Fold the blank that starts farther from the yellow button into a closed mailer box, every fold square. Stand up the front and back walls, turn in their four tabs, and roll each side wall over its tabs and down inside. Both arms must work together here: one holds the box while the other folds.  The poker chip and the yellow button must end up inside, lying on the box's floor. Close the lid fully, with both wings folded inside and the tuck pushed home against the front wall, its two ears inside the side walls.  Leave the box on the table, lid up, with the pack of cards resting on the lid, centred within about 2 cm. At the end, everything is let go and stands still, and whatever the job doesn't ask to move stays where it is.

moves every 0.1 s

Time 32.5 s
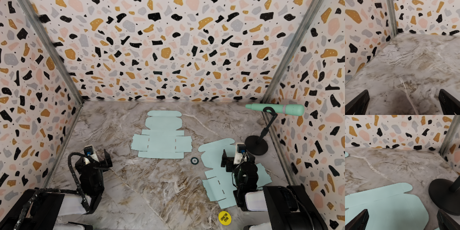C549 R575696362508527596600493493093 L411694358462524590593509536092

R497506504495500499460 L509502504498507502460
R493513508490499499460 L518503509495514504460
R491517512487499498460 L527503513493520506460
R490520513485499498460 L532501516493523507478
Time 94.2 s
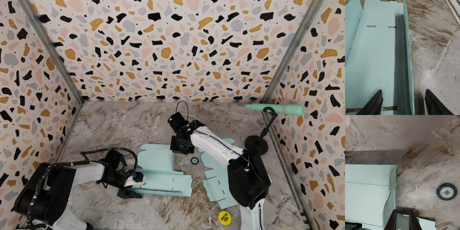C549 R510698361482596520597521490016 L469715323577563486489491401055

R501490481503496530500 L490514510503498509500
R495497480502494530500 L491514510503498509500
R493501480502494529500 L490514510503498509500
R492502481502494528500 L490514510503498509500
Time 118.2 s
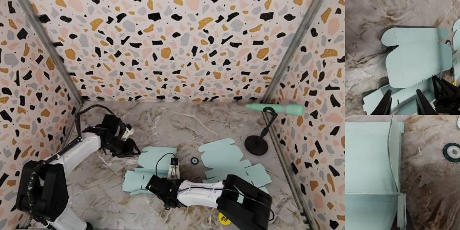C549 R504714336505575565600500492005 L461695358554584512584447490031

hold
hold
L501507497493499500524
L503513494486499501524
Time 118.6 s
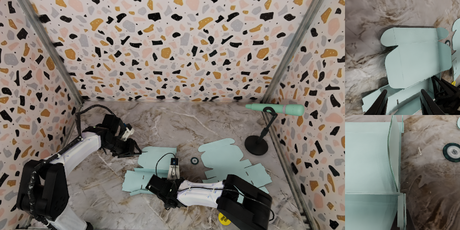C549 R504714336505575565600500492005 L461695358554584511584447491049

L504521498483499501513
L505526501483499501500
L506528501488499501500
L506528501494499500500
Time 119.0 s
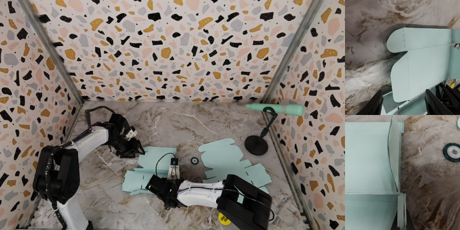C549 R504714336505575565600500492005 L463704360553585500585447499055

L512521496495498500500
L517517493496497500500
L518510486494499501500
L516503482493501502500
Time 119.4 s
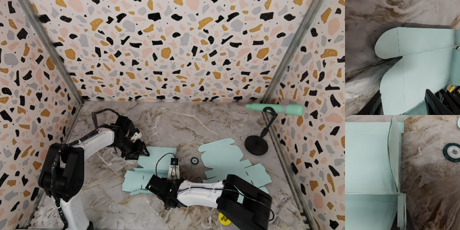C549 R504714336505575565600500492005 L468707360553585498585447500055

L509494487494500502500
L506487492495499501500
L502486497497499506500
L499489498498499510500
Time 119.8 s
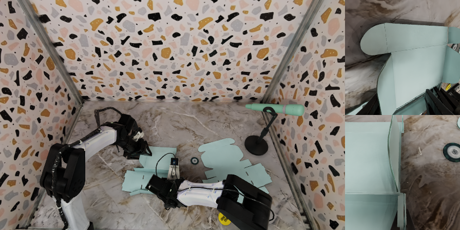C549 R504714336505575565600500492005 L471703359552585497585448501055

L498495494498500517500
L495502492497501522500
L493505491497501526500
L492508492497501528500
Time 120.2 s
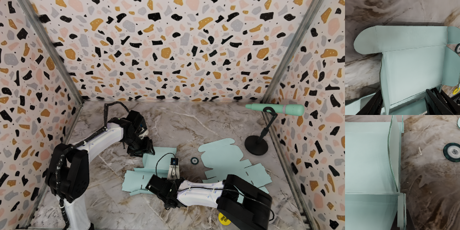C549 R504714336505575565600500492005 L474701360541591497591459497055

L491508491497501529500
L491507491497501529500
L491505491498500529500
L491504491498500530500
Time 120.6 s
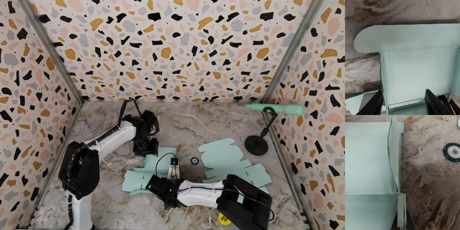C549 R504714336505575565600500492005 L477702359517599497598483493055

L494503501499502517500
L497503511500504504500
L486504515499503496500
L478504517499501494500
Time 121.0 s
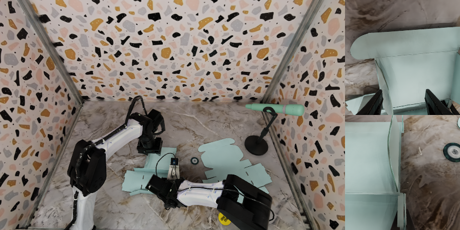C549 R504714336505575565600500492005 L479702362514599498598486489055

L476504516498500494500
L481504513498500494500
L488505506498501496500
L490504504
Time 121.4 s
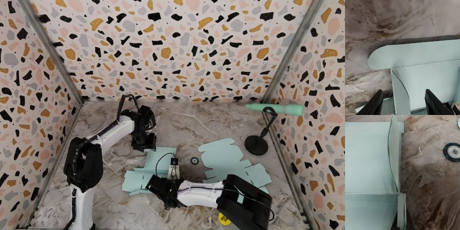C549 R504714336505575565600500492005 L474703367521598497597479492055

L490503503499500500500
L488504503
L486504503499498502500
L485504504499498502500
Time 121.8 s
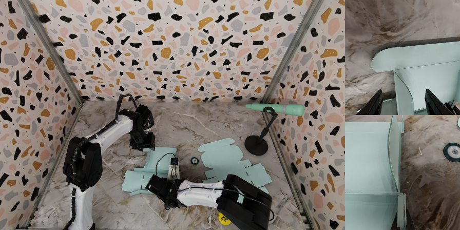C549 R504714336505575565600500492005 L472703368522597497597478492055

L485503504499498502500
L488503502499498502500
L490503501
L493503499
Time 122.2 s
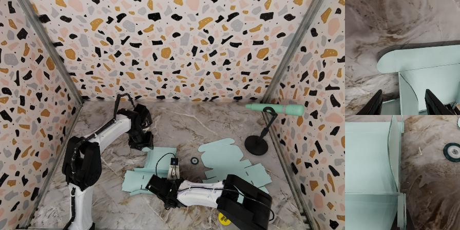C549 R504714336505575565600500492005 L470703369522597497597477494055

L493503499
L493503499
L493503498
L493503498
L494503498
L495503498
L496503497
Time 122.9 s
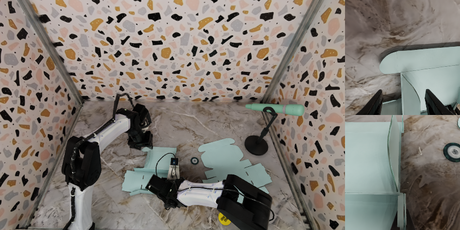C549 R504714336505575565600500492005 L470703369522597497597478494055

L497503497
L498502497
L498502497
L499502498
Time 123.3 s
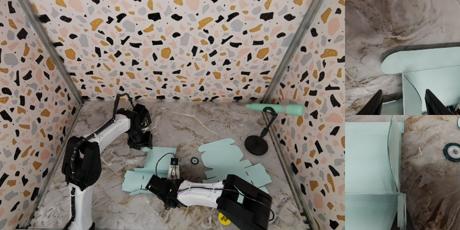C549 R504714336505575565600500492005 L469703369521598497598479494055

L500502498
hold
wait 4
L503500508503499494500
L506500516506498487500
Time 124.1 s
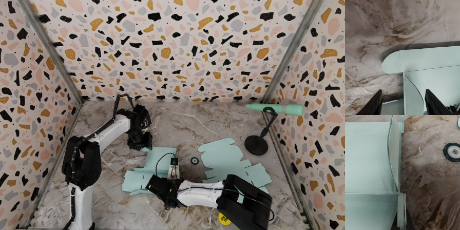C549 R504714336505575565600500492005 L469705369522598496597478495055

L503502521508495481500
L501499525510493478500
L500495527511492476500
L502488530514493474500
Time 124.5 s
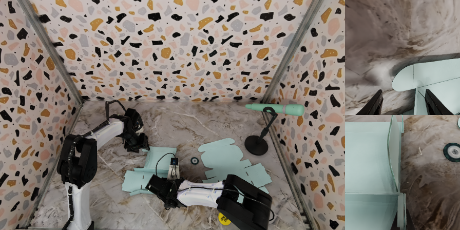C549 R504714336505575565600500492005 L465712372536593499593464504055

L503488526514494479500
L502491521513495484500
L513488514510496489500
L521493510507496493500
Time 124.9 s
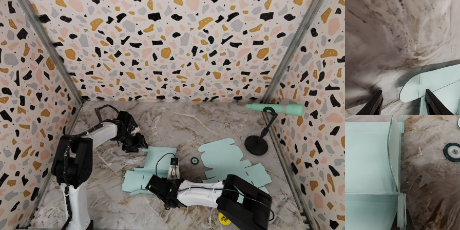C549 R504714336505575565600500492005 L464714375548588505587452508055

L525491506505498496500
L527490502503500497500
L525485500502501498500
L519481503
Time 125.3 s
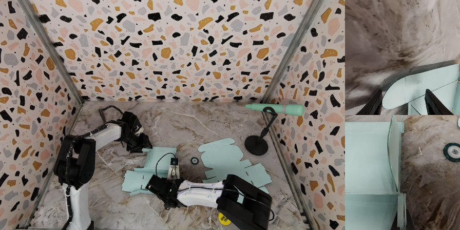C549 R504714336505575565600500492005 L470714374549587505587451507055

L509481506503500505500
L504482508504501512500
L504483508504503517500
L506487505504505520500
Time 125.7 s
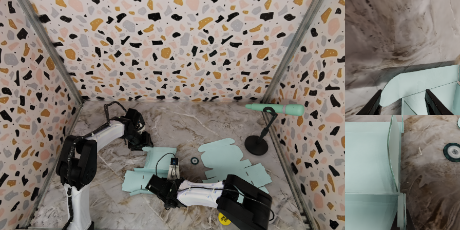C549 R504714336505575565600500492005 L471710375539592507592461505055

L505492507506505520500
L501496509508504520500
L494497509510504520500
L491495510511504520500
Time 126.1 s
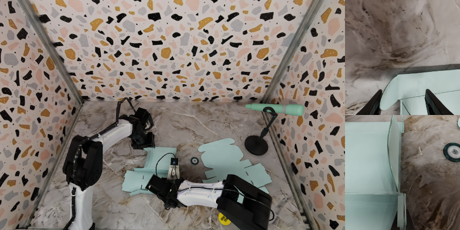C549 R504714336505575565600500492005 L471711375521597510598480498055

L490494509512504520500
L491493509513504520500
L496493506510504515500
L501493503508503509500
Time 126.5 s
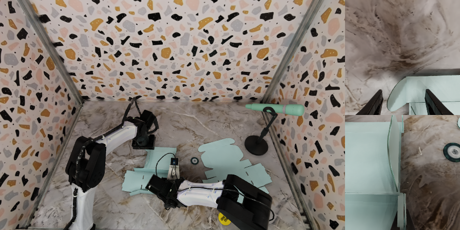C549 R504714336505575565600500492005 L469712375504599516600497493055

L503491504506502504500
L503491504505501502500
L504489506505501500500
L504489506505501500500
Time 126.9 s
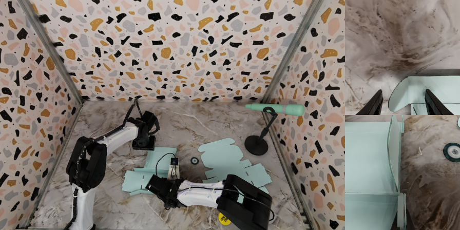C549 R504714336505575565600500492005 L468713375501599517600500493055

L505489505505501499500
L505489505505501499500
L505489505505501499500
L504489505504501499500
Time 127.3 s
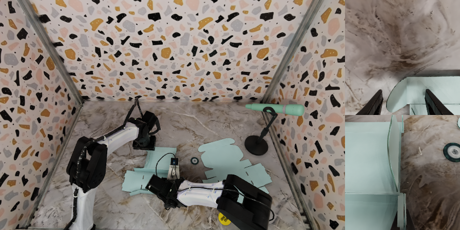C549 R504714336505575565600500492005 L469712375501598518600500492055

L503490504504501499500
L501491503503500499500
L501492503
L501496501
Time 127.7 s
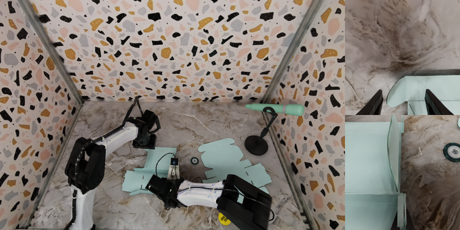C549 R504714336505575565600500492005 L470710376502598521600500492055

hold
hold
hold
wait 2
L497505492492500503460
